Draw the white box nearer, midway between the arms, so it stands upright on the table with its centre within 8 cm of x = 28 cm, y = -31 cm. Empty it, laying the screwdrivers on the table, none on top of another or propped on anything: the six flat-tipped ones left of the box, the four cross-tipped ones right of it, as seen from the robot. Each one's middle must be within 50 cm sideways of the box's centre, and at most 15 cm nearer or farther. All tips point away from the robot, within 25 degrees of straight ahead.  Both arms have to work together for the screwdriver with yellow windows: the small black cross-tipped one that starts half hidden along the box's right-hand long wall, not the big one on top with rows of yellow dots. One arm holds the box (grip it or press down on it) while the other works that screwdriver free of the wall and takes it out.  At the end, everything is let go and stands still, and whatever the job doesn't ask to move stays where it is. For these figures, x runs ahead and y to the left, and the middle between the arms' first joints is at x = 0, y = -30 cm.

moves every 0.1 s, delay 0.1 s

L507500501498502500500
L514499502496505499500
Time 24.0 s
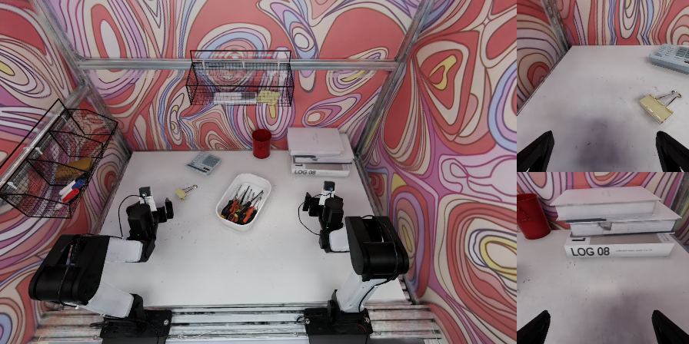C550 R563698388502533594600504497092 L404696377472532591596513525092

L532497505491510498500
L545492508488515497500
L563488511484520495460
L573495508478523494460
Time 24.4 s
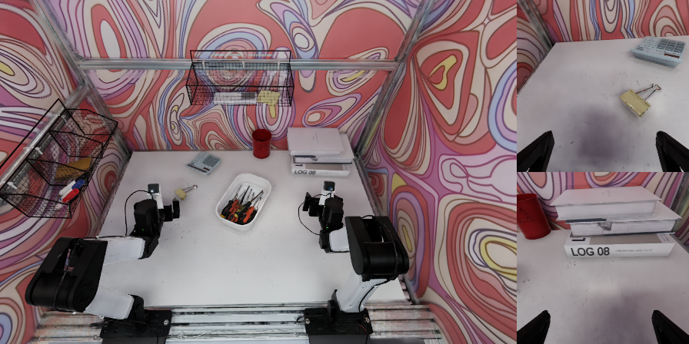C550 R563698388502533594600504497092 L416693380485540590599513510073

L579504504474524495462
L580510500471524495482
L579518498470523496490
L578522496469523497500
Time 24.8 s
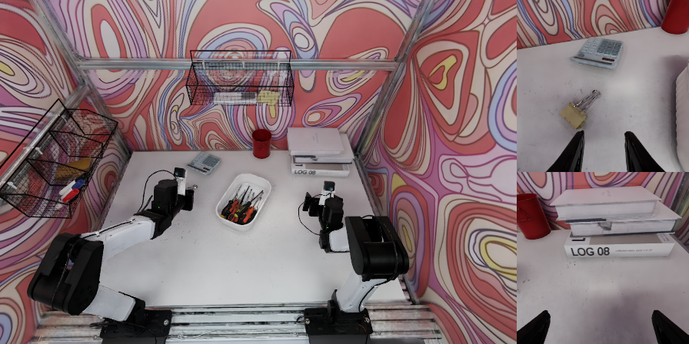C550 R563698388502533594600504497092 L443689386511557582598507482035

L570520494472520497500
L562516493475518497500
L543513491481513498500
L530511491484510499500
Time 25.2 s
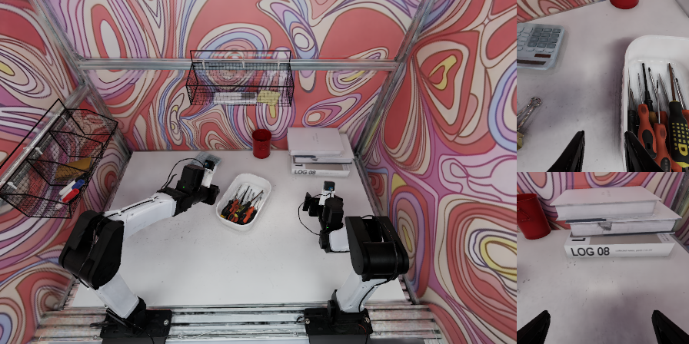C550 R563698388502533594600504497092 L465692388528571564592499462035

L515509490489506500500
L508506493492503500500
L504504494495501500500
L503502496497501500500
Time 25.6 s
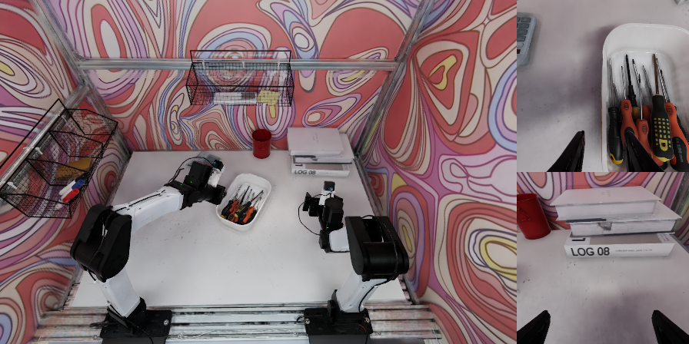C550 R563698388502533594600504497092 L468694386530576557591496458035

L504501498
L503500499
L503500499
hold
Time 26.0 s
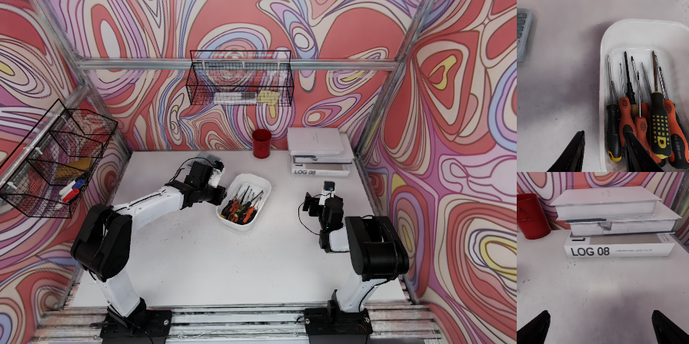C550 R563698388502533594600504497092 L468694386530577556590495458035

hold
hold
hold
hold
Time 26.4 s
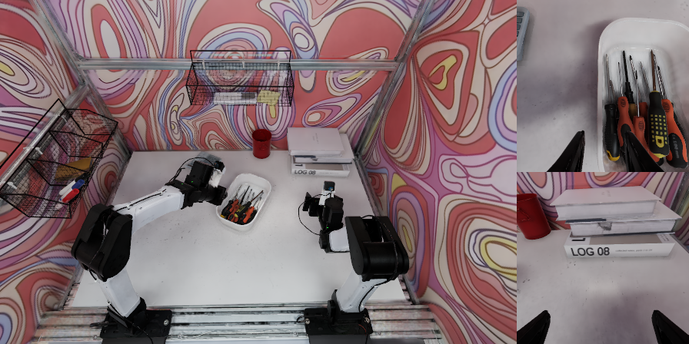C550 R563698388502533594600504497092 L468694385531577555590495458035

hold
L501504504
L502508506
L504517510
L505523514501499499500
L506523515
L506520515503499498500
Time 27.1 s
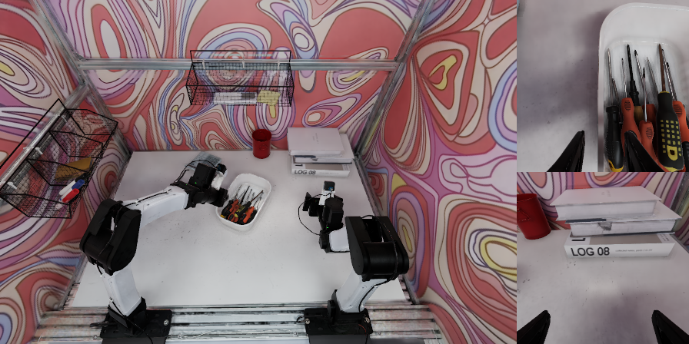C550 R563698388502533594600504497092 L469702387529579553591495458035

L504511512504499498500
L503506510504500498500
L502501507504500498500
L501501505503500499500
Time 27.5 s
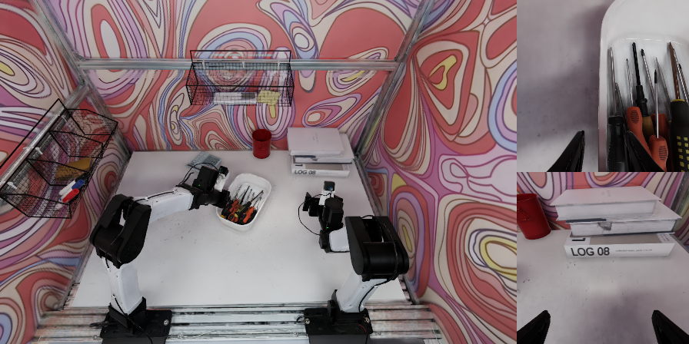C550 R563698388502533594600504497092 L470707389530579554591494458035

L500501503
L499502502
L499502502
L499502502
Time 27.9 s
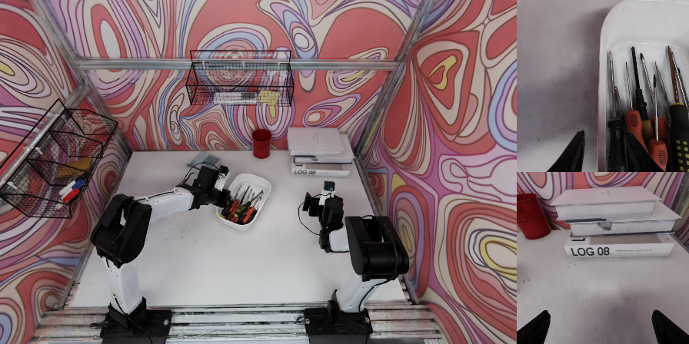C550 R563698388502533594600504497092 L471706390530578555591494458035

L499502501
L498502500
L498503499500500500466
L498503498499500500466
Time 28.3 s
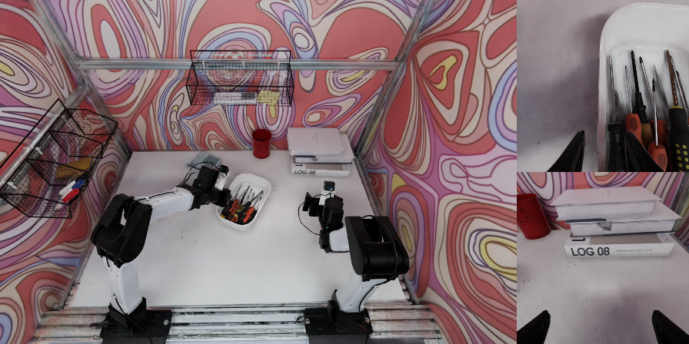C550 R563698388502533594600504497092 L471706391531577556591494458025

L499503498499500500486
L499502497499500500495
L499502497499500500495
L499502497499500500495
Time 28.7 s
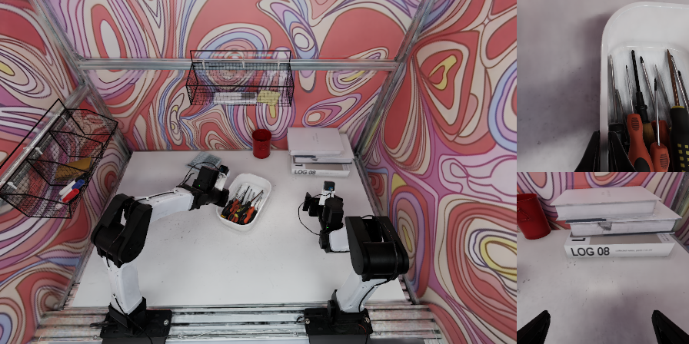C550 R563698388502533594600504497092 L471706391531577556591494458006

L499502497
L499502497
L499502497
L499502497
L499502497
L499502497
L499502497
L499502497
L499503493
L499503489499498500495
L499503479499495500495
L499504469497492501495
L500505454496490501495
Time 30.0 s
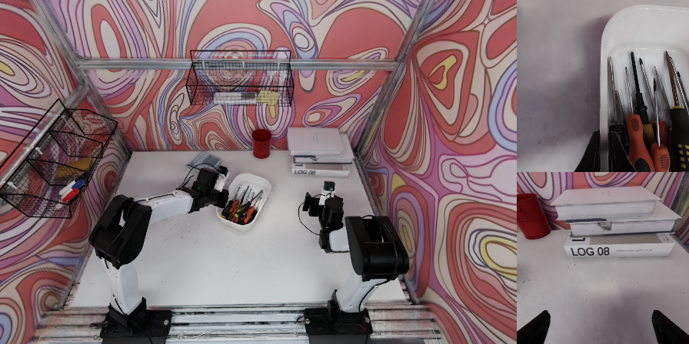C550 R563698388502533594600504497092 L471706390530574560592495460006

L501506444495488501495
L501506434494486501495
L500506430494483501495
L498507428494481501495
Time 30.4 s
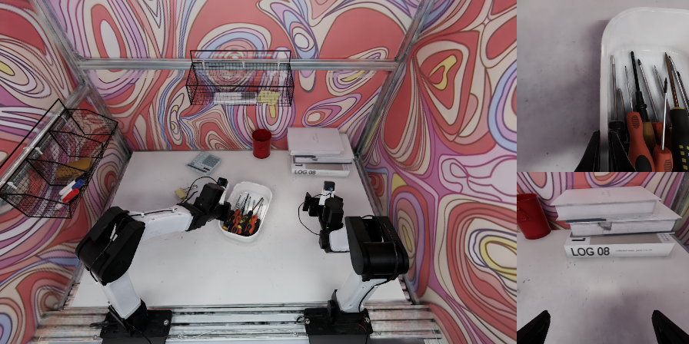C550 R563698388502533594600504497092 L473706375524574563595495469006

L495507427494479501495
L492507433495479501495
L490507438495479501495
L487506448495481501495
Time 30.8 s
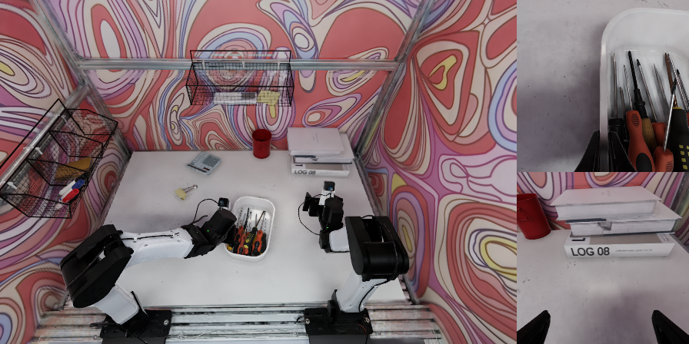C550 R563698388502533594600504497092 L477706354516573566598494483006

L486506455495483502495
L484506465495486502495
L484505472495488503495
L484505480495492503495
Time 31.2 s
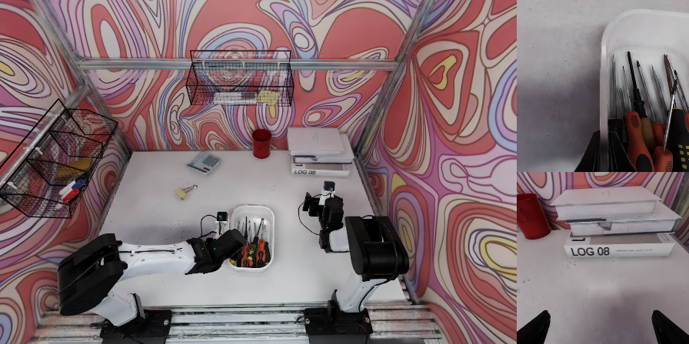C550 R563698388502533594600504497092 L478706343509573568600492495006

L485505485494494503495
L486505488494497504495
L487505489494498504495
L488505489495498504495
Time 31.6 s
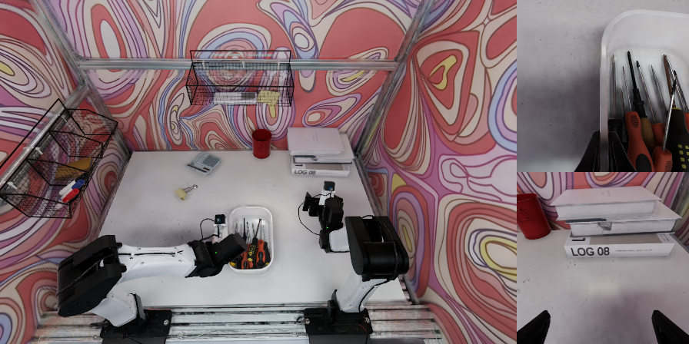C550 R563698388502533594600504497092 L477706342507573568600491500006

L488505489495498504495
L488505490495499504495
L489505492495500505495
L491505494496500504495
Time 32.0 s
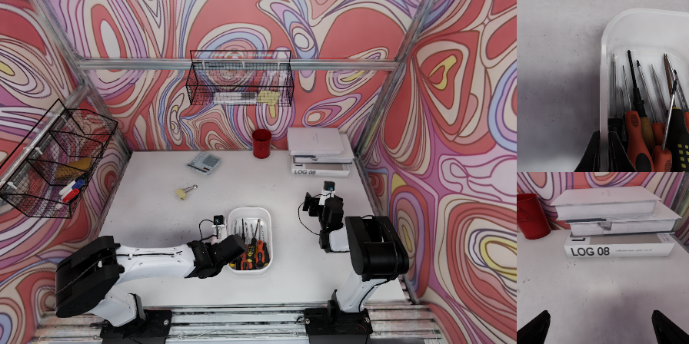C550 R563698388502533594600504497092 L476706340505574567600491502006

L493505496497500504495
L494505497498501504495
L495505497498501504495
L495504497498501504495
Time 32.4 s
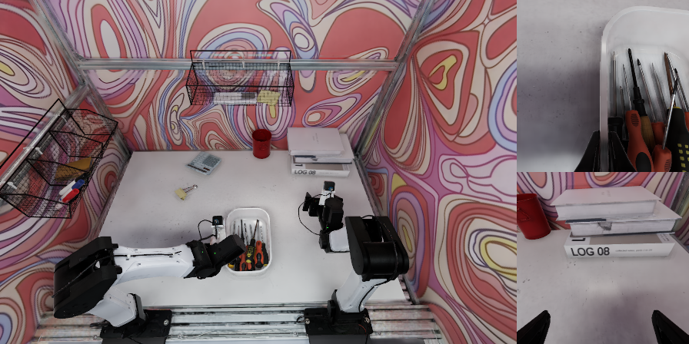C550 R563698388502533594600504497092 L476706340505575566600491502006

L496504497498501504495
L496504498498501503523
L496504498499501503523
L498502501501501502517
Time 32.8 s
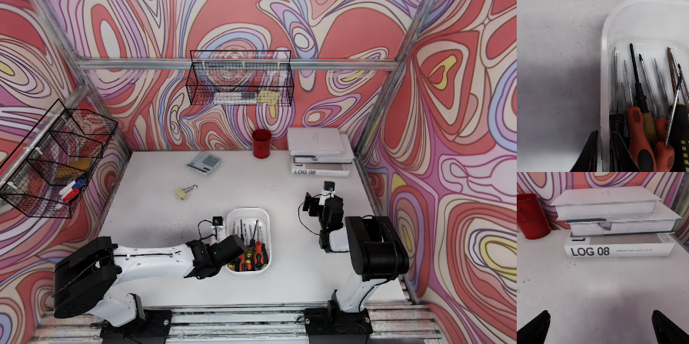C550 R563698388502533594600504497092 L473709336502580561600497501028

L508493509505500497500
L509492510506500497500
L509492510506499496500
L509486510506499496500
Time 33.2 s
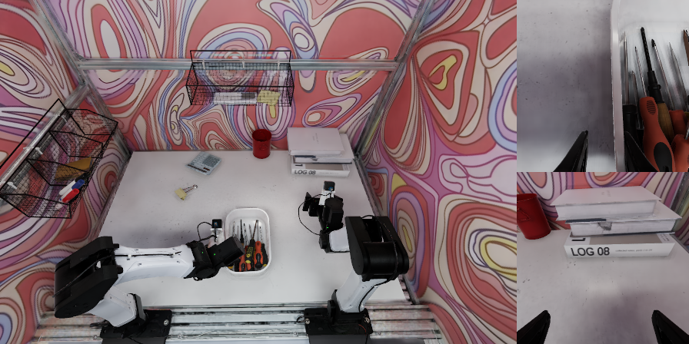C550 R563698388502533594600504497092 L472710336501580560600498501028

L507481509506499496500
L513471506502499497500
L519461505498499497500
L534454501489499498500
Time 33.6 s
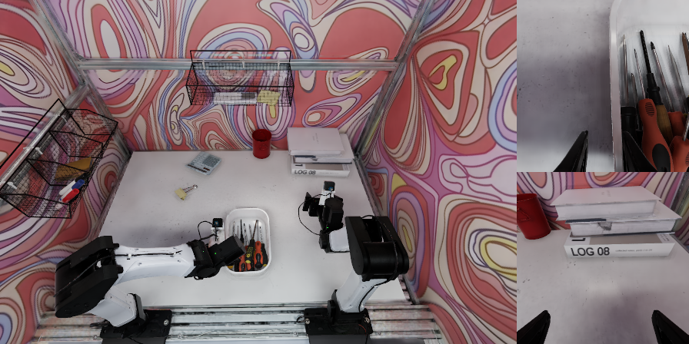C550 R563698388502533594600504497092 L474705338501579561600499500028

L543457493480499500500
L546472485472500503500
L542485477467500506500
L527495474470499507500
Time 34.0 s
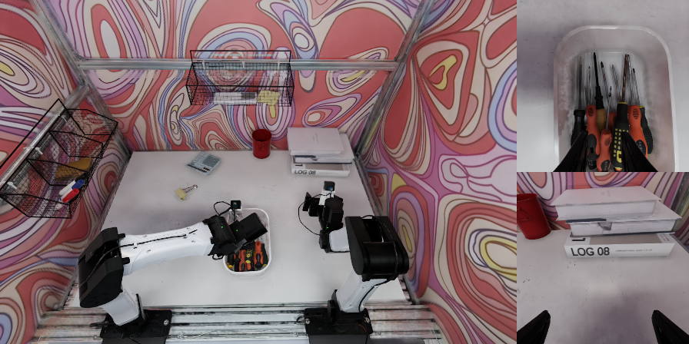C550 R563698388502533594600504497092 L491692341504587550600496500028

L516498474474499506500
L502499477482498504500
L497498483489498502500
L497498488493498500500
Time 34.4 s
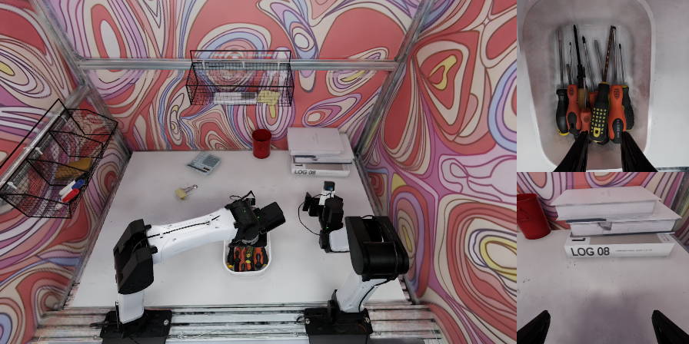C550 R563698388502533594600504497092 L498691336498595531600502499028

L500498493496498499500
L503497495498498498500
L504496497498498498500
L504496498499498498500
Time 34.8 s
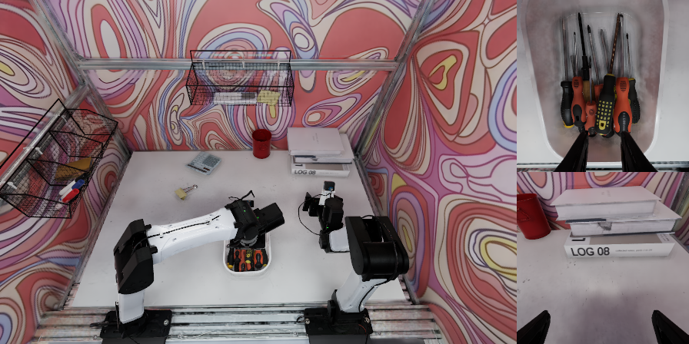C550 R563698388502533594600504497092 L496692334497596527600503500028

L504497499
hold
hold
hold
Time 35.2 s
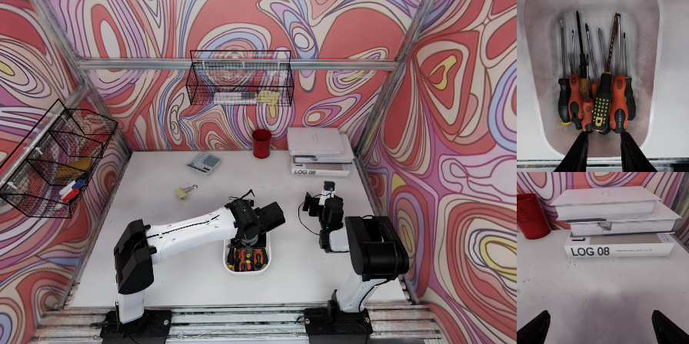C550 R563698388502533594600504497092 L497691334498596526600502501028

hold
hold
hold
hold
L500503506498502500484
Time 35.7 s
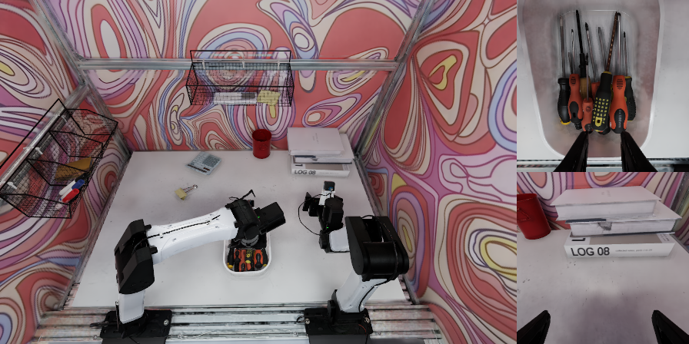C550 R563698388502533594600504497092 L497691334498597526600502501028

L501507512496503500484
L503517525491507500491
L502525537486511501500
L502535540485513501500
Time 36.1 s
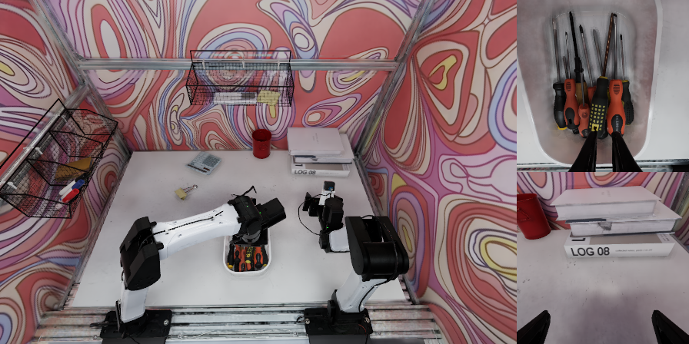C550 R563698388502533594600504497092 L499695340499598520600502499012

L501540535485514501500
L501541518488513501500
L503539508492511499500
L503530501496508498500
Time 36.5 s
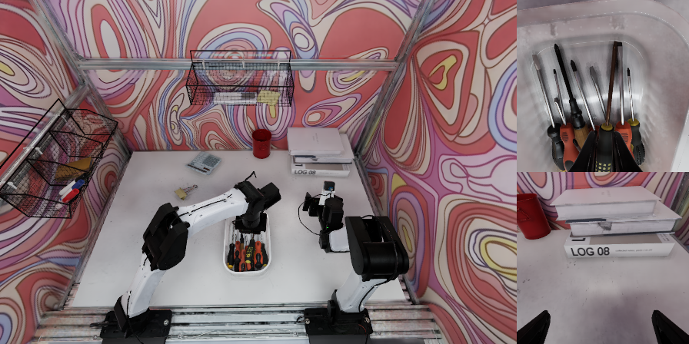C550 R563698388502533594600504497092 L498708350497600507599504491012

L504524501499505497500
L502518501499503498500
L502515502500503499500
L501512501
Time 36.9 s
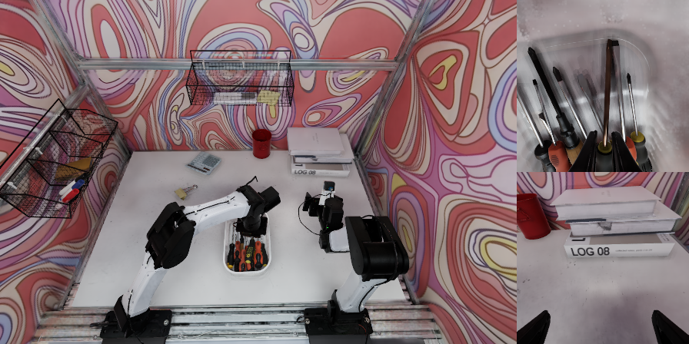C550 R563698388502533594600504497092 L499713350499600506599502488012

L499509500
L498508500
L497508500
L497507500
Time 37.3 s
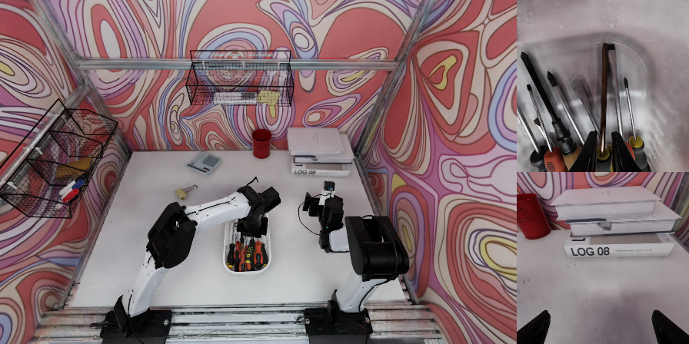C550 R563698388502533594600504497092 L500714350499600506599501487012

L497507499
L498506499
L499504499
hold
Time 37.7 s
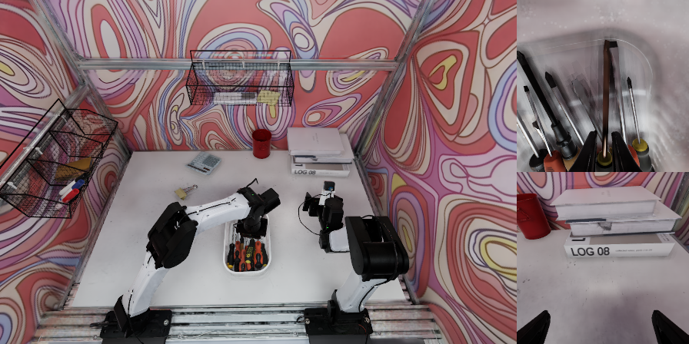C550 R563698388502533594600504497092 L499715350499600506599502486012

hold
hold
hold
L499500500499499500488
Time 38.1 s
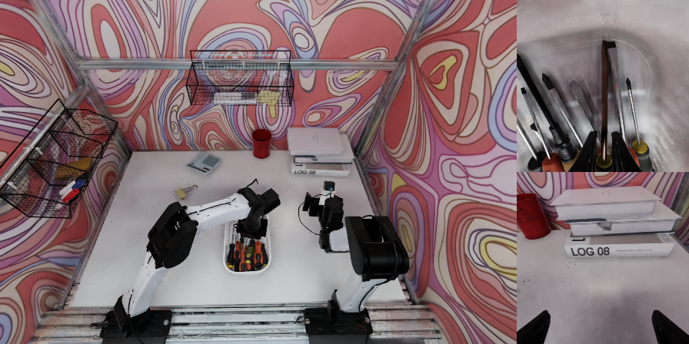C550 R563698388502533594600504497092 L499715350499600506599502485012

L499500500499499500488
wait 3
L499494500
L499489500
L497469501501499500497
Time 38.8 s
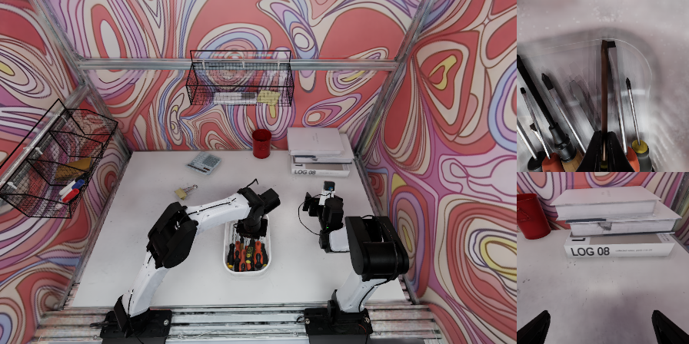C550 R563698388502533594600504497092 L499715350499600505599502485004

L496450501503498500497
L492429502506496499497
L486413501509495498497
R495499496498500500500 L465420500511494498497
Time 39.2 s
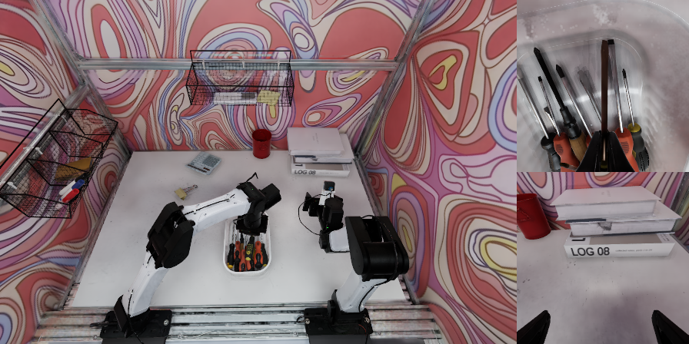C550 R563698388502533594600504497092 L499705350498600506599503487004

R489498492495500500500 L447433500512493498497
R475496482489499500500 L424462500511492500497
R466493473484499499500 L415485503511493500497
R455493462476499499500 L416499507512495499497
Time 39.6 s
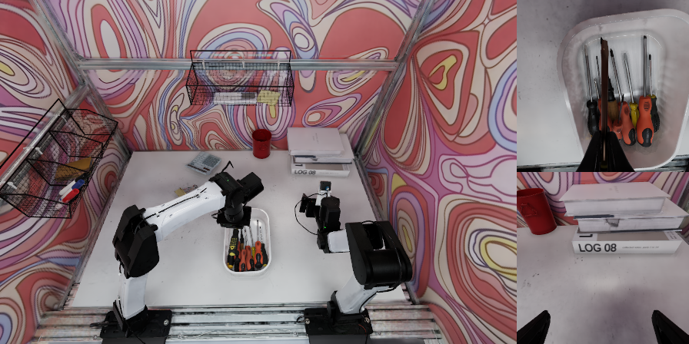C550 R555696384498538592600504500092 L477692347497599511600504496004

R451498454469501498500 L422500511514498497497
R449502449464502497500 L427498514515501495497
R452507443461504496500 L428499515515502496497
R457513438460505494460 L427501514514504497497
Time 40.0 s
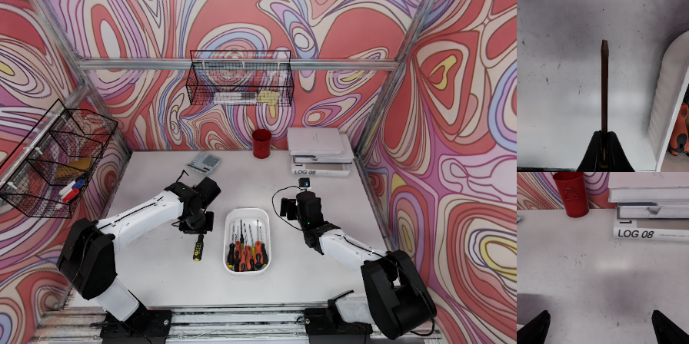C550 R535689375491555583600505507092 L451697346496599514600504503004

R460513435461506493460 L427504513512505497497
R460513435464506492460 L427505512511506497497
R461513436466506491460 L428506512511507498497
R461510437470506491467 L435509511511509499497
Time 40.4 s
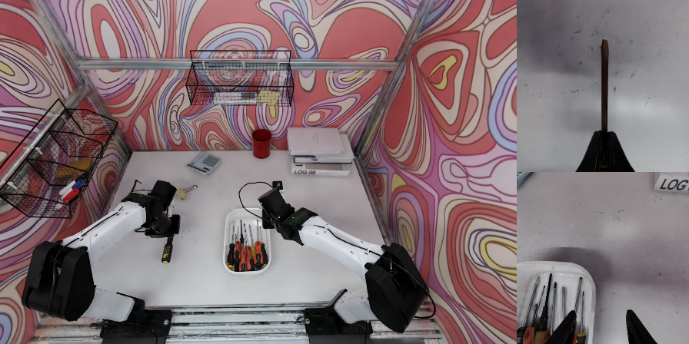C550 R514689358489579560599506510035 L423702346496598517600503509004

R460506439472506492486 L442511512511510499497
R464504445475506493500 L462517513511511500497
R469503450478506494500 L478522515510510500497
R482503461482505494500 L494524514509510501497
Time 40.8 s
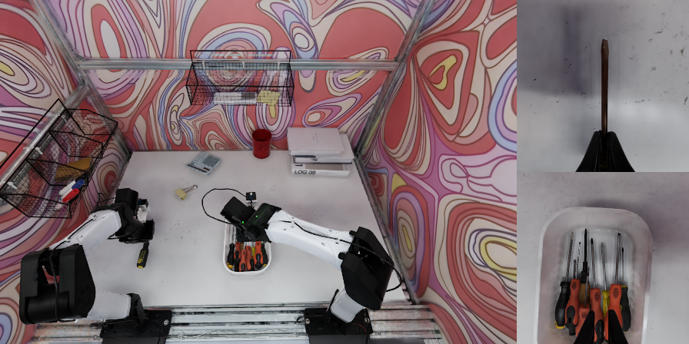C550 R496690342493592539599503510012 L404710345497598519600501509004

R491502469486505495500 L500521515508507500497
R501501480490504495500 L499509516509505501497
R505500487493503496500 L499502517509503501497
R507500492496502496500 L499497515508502501497
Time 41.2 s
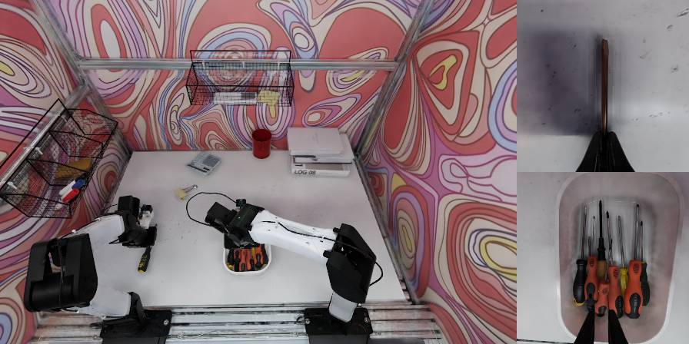C550 R490691335495596528600503506012 L403718345499598521600501502004

R506500494497501496500 L499496512506501500497
R505500495498501496500 L500496509505501500497
R505500495498501496500 L500495508505501500497
R504499496498501497500 L500495508505501500497
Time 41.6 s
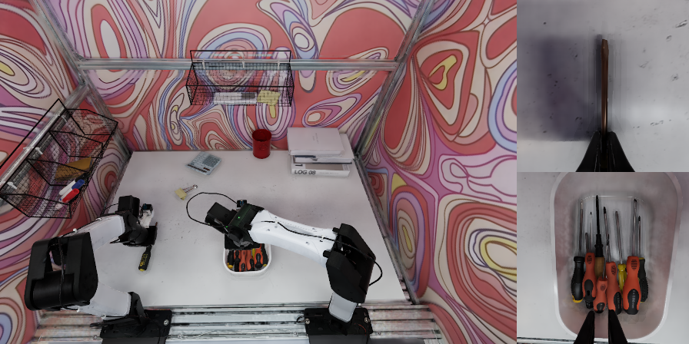C550 R491691334497596527600502505012 L403718346499598522600501502004

R503500498 L500495507505501500497
R502500499 L500495506504501500497
L500495505503501501497
L500495504
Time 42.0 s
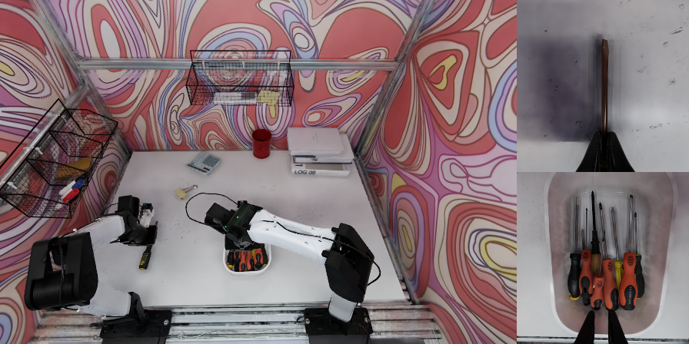C550 R492691333499597526600499505012 L403718347499597524600500501004

L500496503
L500496502
L500498501
hold
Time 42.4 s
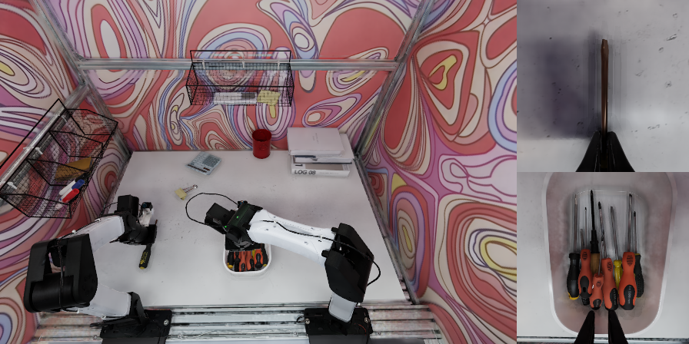C550 R492691333499597526600499505012 L403717348499597526600501501004

hold
hold
R499506502503501500500 L499500500500500500514
R498512504506503500500 L499500500500500500509
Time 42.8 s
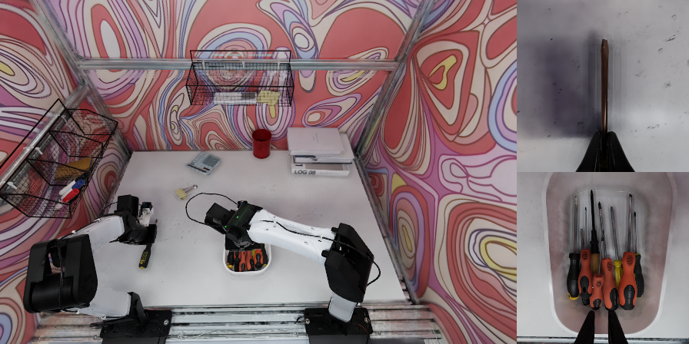C550 R492691333499597526600499504012 L403717348499596526600501501006

R498528509511506500500 L499495500500500500506
R500543513516509498500 L500490500
R502548517515509498500 L500476500
R500543522514508500500 L500463500
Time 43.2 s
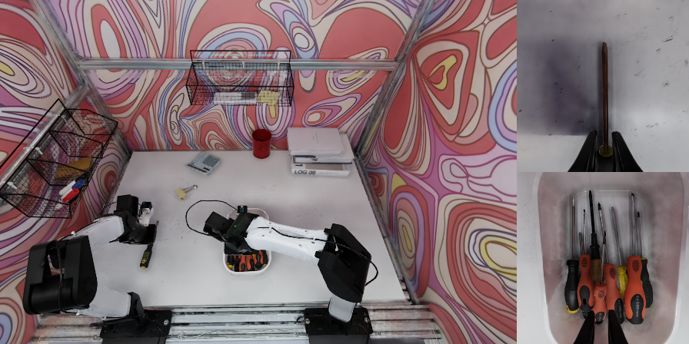C550 R491699333501595532600498500012 L403716348499596527600501501013

R498528523511506502500 L500451501
R498519521509504502500 L500448498497500500500
R501512516507502501500 L501459493495499499500
R506510512505502500500 L502472489493499499500
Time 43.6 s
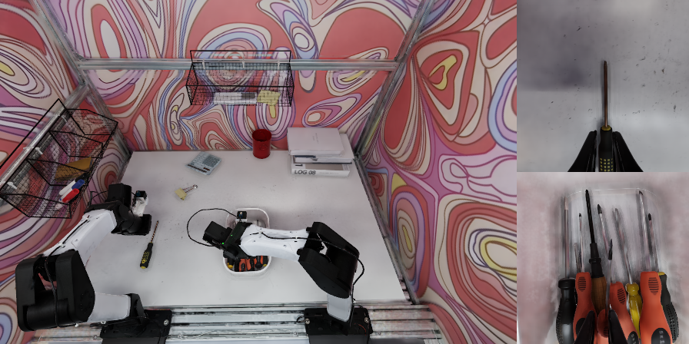C550 R489708337502592539600500497012 L403700352498595531600502501013

R509508509504502499500 L502488486492499499500
R509506507503502498500 L501495488493499499500
R510505506503501497500 L501498493496499499500
R510505506502501497500 L500497497
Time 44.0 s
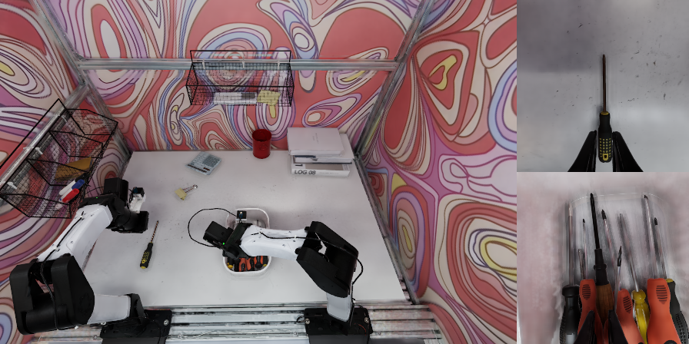C550 R488709338500591541600502496012 L403696349499597526600501501013

R511505505502501497500 L500497499
R510505504502501497500 L500497500
R507503503 L500497501
R503501502 L499498501
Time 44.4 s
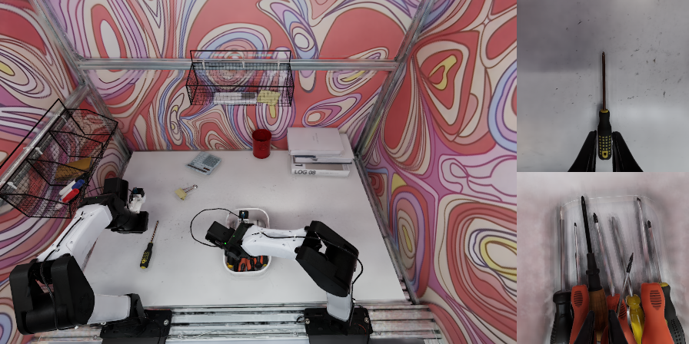C550 R491711339502591542600500495012 L403695349499597526600501501013

hold
hold
hold
hold
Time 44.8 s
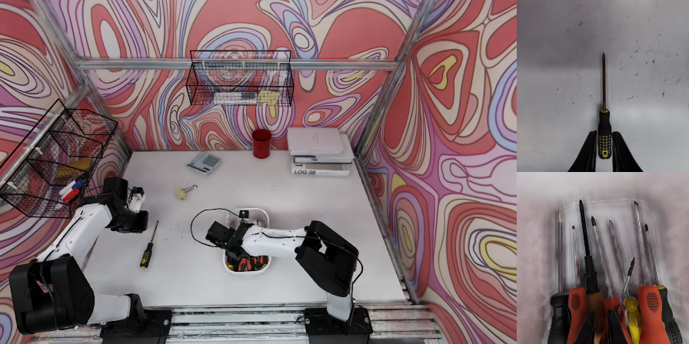C550 R491711340502590543600500495012 L403695349499597526600501501013

hold
R500496497
R500492495
R500480491497499500500
R500467486495498501500
